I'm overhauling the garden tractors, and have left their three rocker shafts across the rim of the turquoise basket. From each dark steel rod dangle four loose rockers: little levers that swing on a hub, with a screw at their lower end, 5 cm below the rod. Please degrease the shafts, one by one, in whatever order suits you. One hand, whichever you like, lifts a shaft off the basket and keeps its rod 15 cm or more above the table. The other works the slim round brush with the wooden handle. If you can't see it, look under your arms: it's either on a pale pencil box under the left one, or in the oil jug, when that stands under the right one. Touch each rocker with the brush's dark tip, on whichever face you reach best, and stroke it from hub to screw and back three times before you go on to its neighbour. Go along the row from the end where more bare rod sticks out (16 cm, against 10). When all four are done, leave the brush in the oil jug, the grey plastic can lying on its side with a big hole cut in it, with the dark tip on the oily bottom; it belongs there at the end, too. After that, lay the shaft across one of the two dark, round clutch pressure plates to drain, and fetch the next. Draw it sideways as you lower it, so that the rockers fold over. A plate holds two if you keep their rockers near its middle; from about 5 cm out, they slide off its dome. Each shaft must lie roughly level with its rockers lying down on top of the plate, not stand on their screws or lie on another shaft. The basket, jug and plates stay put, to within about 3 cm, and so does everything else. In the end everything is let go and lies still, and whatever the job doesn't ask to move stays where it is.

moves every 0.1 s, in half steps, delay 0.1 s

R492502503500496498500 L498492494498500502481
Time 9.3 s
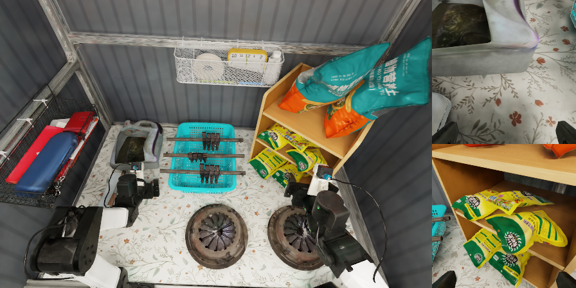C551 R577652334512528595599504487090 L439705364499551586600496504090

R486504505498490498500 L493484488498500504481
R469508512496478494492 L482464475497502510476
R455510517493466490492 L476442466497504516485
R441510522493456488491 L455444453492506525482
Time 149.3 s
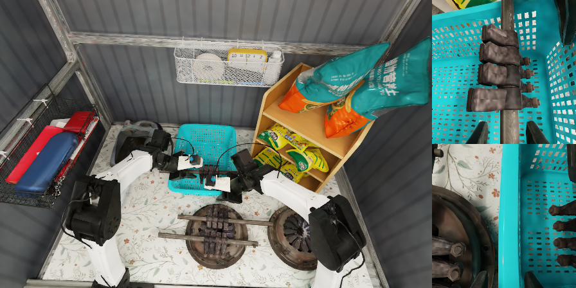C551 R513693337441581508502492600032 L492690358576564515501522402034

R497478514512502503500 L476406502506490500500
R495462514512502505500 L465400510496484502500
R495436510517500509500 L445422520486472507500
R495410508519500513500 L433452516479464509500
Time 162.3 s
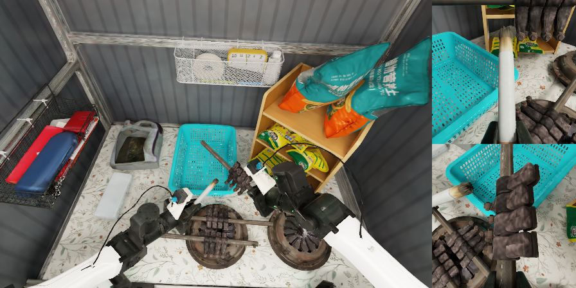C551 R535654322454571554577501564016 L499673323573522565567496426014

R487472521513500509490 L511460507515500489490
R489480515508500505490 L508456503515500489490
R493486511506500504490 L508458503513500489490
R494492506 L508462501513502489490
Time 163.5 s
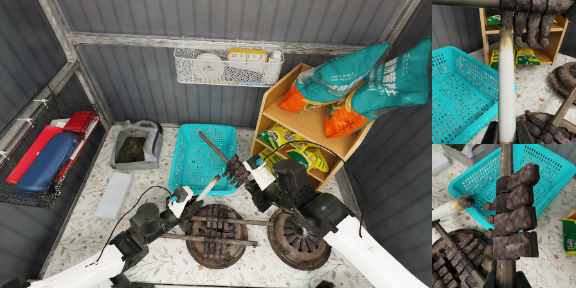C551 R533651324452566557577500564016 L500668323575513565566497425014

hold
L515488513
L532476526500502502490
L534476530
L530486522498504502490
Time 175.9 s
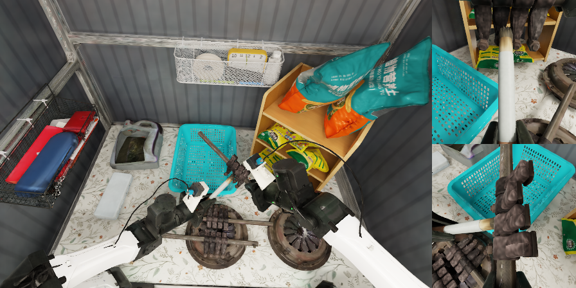C551 R533651324452566558577500564016 L511668325579518559560496420014

L490468499508498495490
L494490500
L490520497496496504490
L483540491493496509490
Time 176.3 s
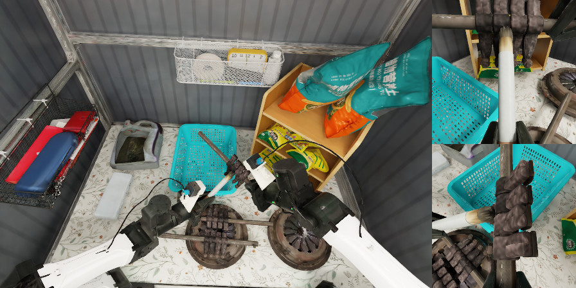C551 R533651324452566558577500564016 L510663324579513559560497420014

L491538483495500508490
L503524480496504506490
L515496489500504502490
L518478501502502498490
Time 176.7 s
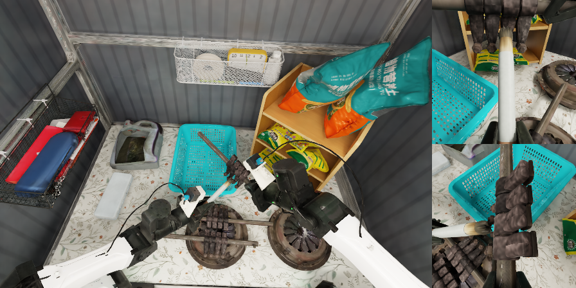C551 R533651324452566557576500564016 L510667320581516557558496418014

L517472511
L515468519504498498490
L509482517
L503500512498496504490
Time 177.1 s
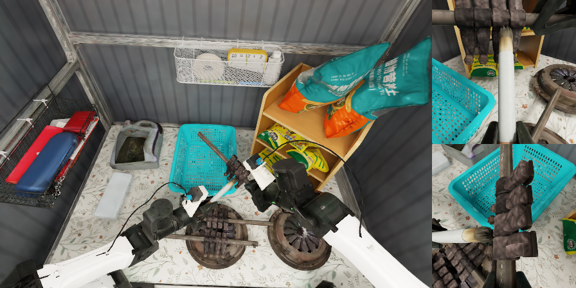C551 R533651324452566557576500564016 L512664320582514556557497418014

L501510508
L501508508
L499508510
L499508510498496504490
L499508510
L499508510498496504490
L499508510498496504490
L499506510
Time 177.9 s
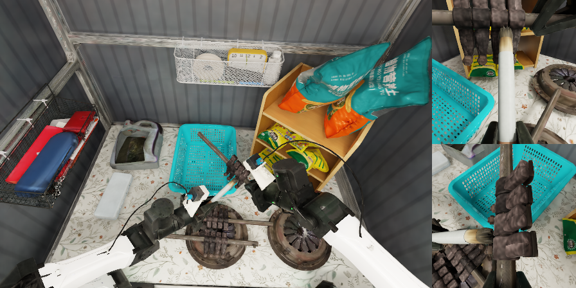C551 R533651324452566557576500564016 L513665320582515555556497417014

L499500508
L498498506
L498494506
L500494504
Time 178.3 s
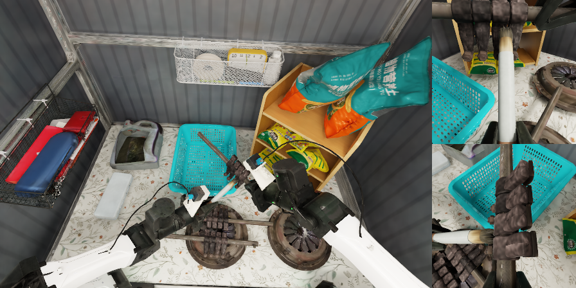C551 R533651324452566557576500564016 L513666321581516556557497418014

L500496502
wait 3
L496490502502500498490
L494484502504498496490
L498500504500498500490
L500518506496498504490
L503536508493500509490
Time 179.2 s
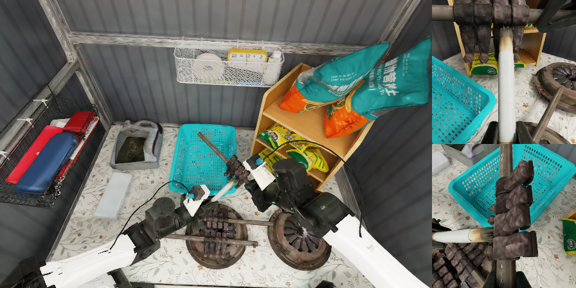C551 R533651324452566557577500564016 L513666321581516556557497418014

L505550510489500511490
L502538506491500509490
L498518504
L494492498502500498490
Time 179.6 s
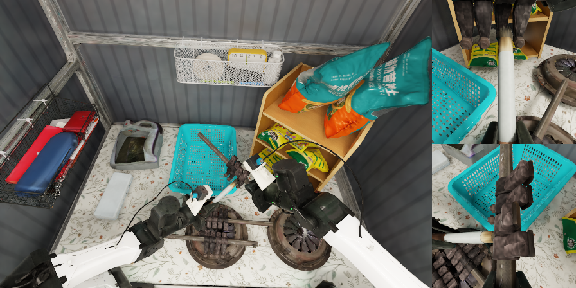C551 R533651324452567557577500564016 L514671322580522556558496418014

L492476495506500494490
L489460493509500491490
L487446491511500487490
L489460493509500491490
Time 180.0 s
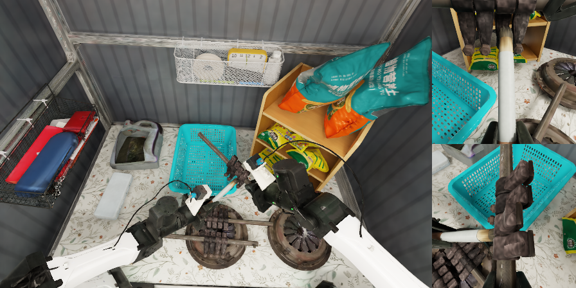C551 R533651324452567557577500564016 L513666322581517556558497418014

L492480495504500496490
L498510500498500500490
L502528504494500504490
L504546506491500509490
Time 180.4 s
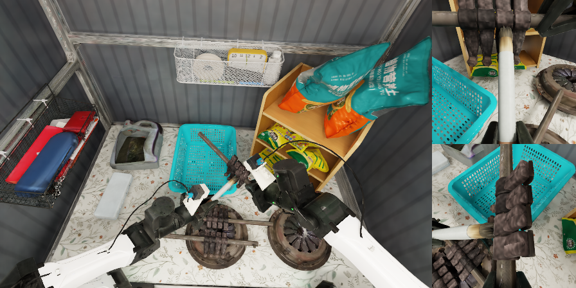C551 R533651324452566557577500564016 L513665322581516556558497418014

L504556506487500511490
L502538504492500507490
L498518502
L494496496500500498490
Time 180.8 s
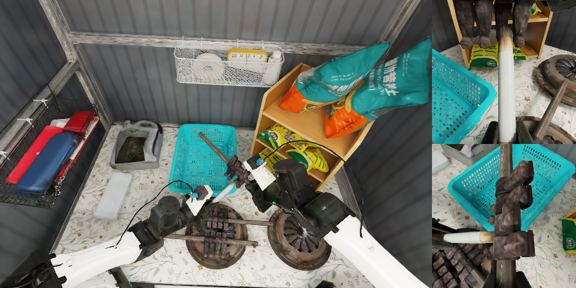C551 R533651324452566557577500564016 L514670322580521556558496418014

L492478495504500494490
L489462493507500491490
L487448491511500487490
L489460493509500489490
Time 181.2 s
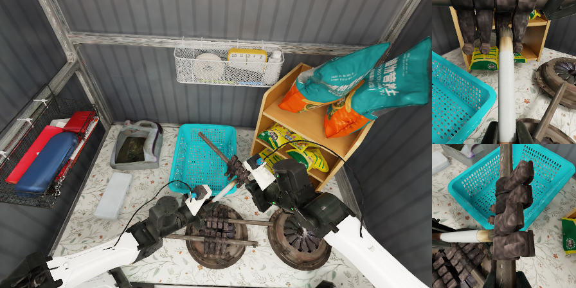C551 R533651324452566557577500564016 L513666322581517556557497418014

L492480495504500494490
L498510500498500502490
R498504500 L500530504494500506490
L502546506491500509490
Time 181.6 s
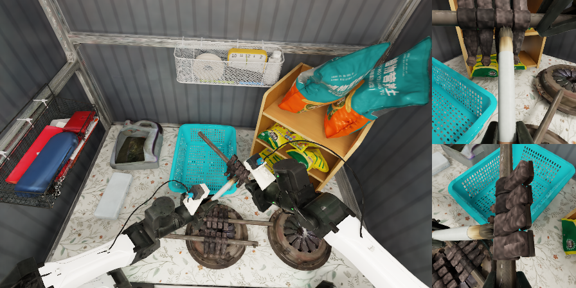C551 R533651324452566558577500564016 L513665322581516556557497418014

L504558506487500513490
L502540504491500509490
L498520502
L494498496500500498490
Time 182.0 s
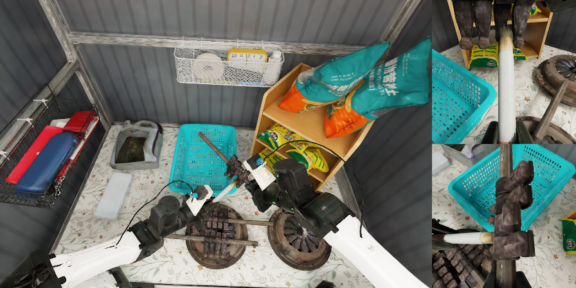C551 R533651324452566558577500564016 L514670322580521556557496418014

L492480495504500494490
L489464493507500491490
L487450489511500487490
L489462491509500489490
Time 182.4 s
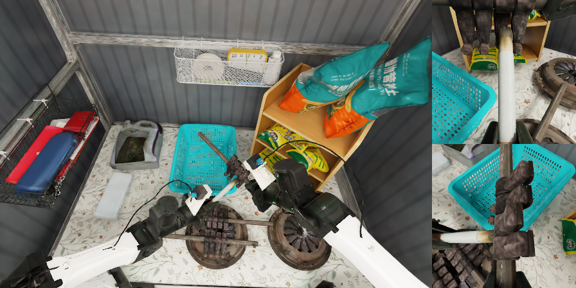C551 R533651324452566558577500564016 L513666322581517556557497418014

L492482495504500494490
R500504498 L489514491498500500490
R502504498 L483536485494500504490
R502504498 L490534477496504504490
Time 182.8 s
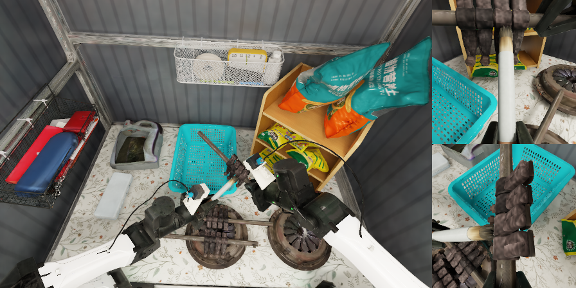C551 R533651324452566558577500564016 L512664321581515557558497418014

R502504498 L502530470496508502490
R502504498 L513504477500508498490
R502504498 L519484485502508496490
R502504498 L520478495504506496490
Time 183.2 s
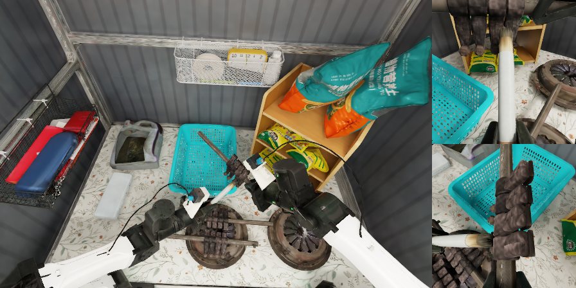C551 R533651324452566558577500564016 L513667319582517555556497417014

R502504498 L520472503504504494490
L512488501502502498490
L506502496
L503506492500502500490
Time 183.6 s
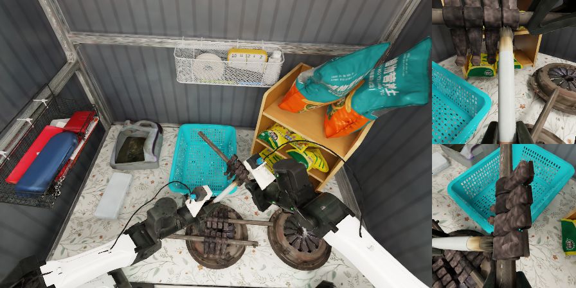C551 R533651325452566558577500564016 L514664320582516554556497417014

L503506492
L503506492
L503506492
L503506492
L503506492
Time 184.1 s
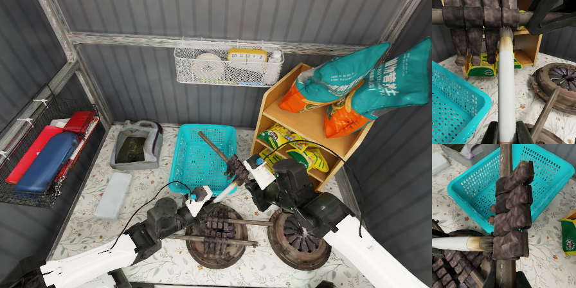C551 R533651325452566558577500564016 L514665320582516555556497417014

L501506492
L502504494
L502504494
L502502496
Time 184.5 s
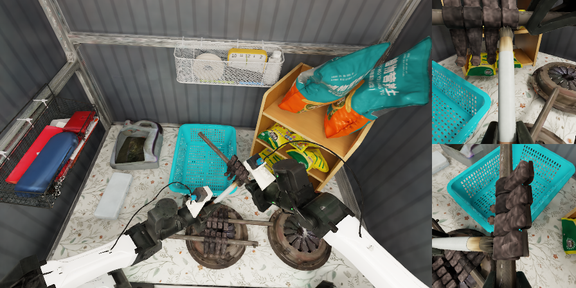C551 R533652324452566557577500564016 L515665319582516555556497417014

hold
hold
hold
hold
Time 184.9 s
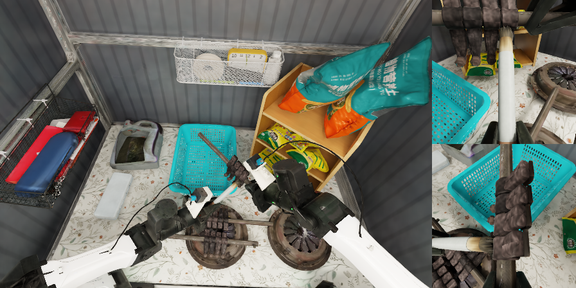C551 R533652324452567557577500564016 L515665319582516555556497417014

hold
L500496496
L502492494500502498490
L504510498496502502490
L504526502494500506490
L504542506491500511490
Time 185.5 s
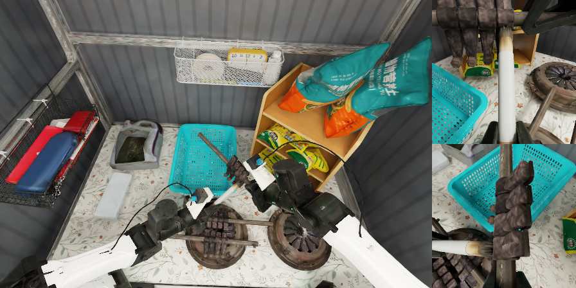C551 R533652324452567557577500564016 L515666318583516553554497416014

L505554508489498513490
L501540508491498511490
L496522506494496506490
R500496502 L492490505502496500490
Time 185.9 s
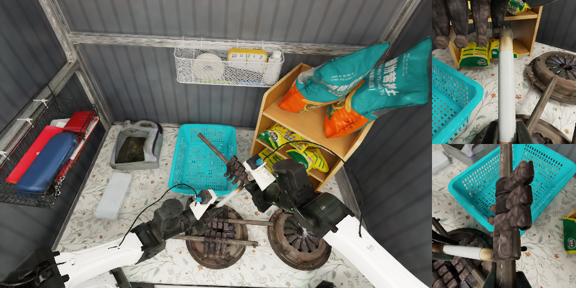C551 R533652324452567557576500564016 L517672319583523551553496415014

R500496502 L488472503506496494490
L486456501509496491490
L484444499511496487490
R500496502 L486458501507496491490
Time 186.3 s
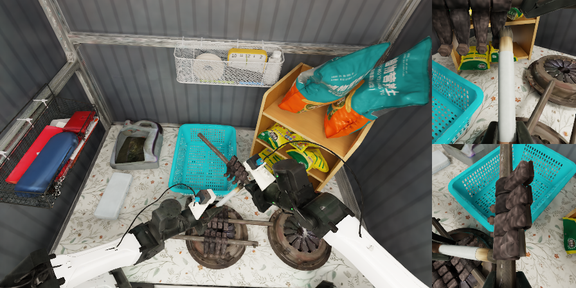C551 R533652324452567557576500564016 L516667318584518551553496415014

L488476503504494496490
L495508508498494502490
L497528512495494508490
L499544514491494511490
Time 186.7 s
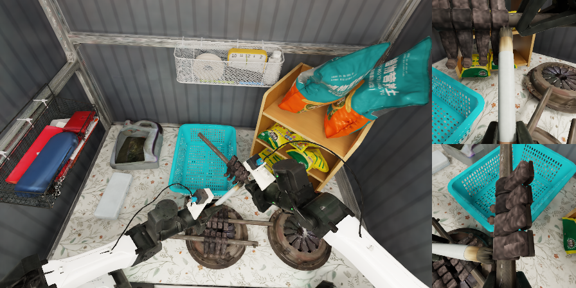C551 R533652324452567557577500564016 L516665318584516551552497415014

L501556514487494515490
L497540512491494511490
L495522510494494506490
L490490507502494500490
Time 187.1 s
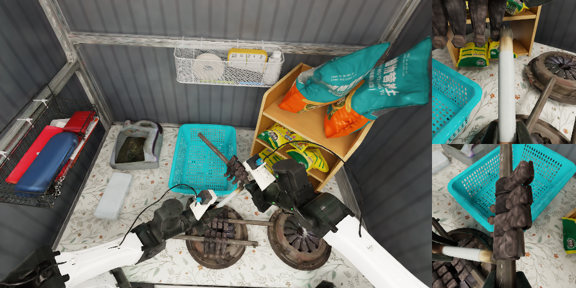C551 R533652324452567557577500564016 L517672318584522550552495415014

L488472505506494496490
L484456503507494491490
L482444501511494489490
L484458501507494491490
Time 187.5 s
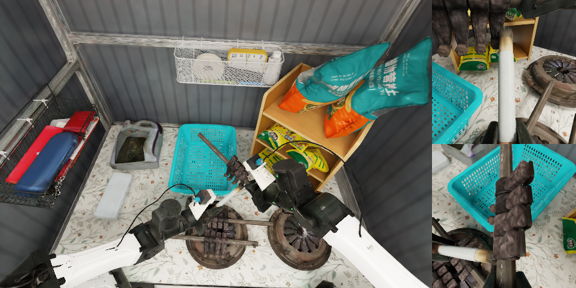C551 R533652324452567557577500564016 L516667318584517551552496415014

L488480505504494498490
L495510510496494504490
L497530512493494509490
L499546514489494513490
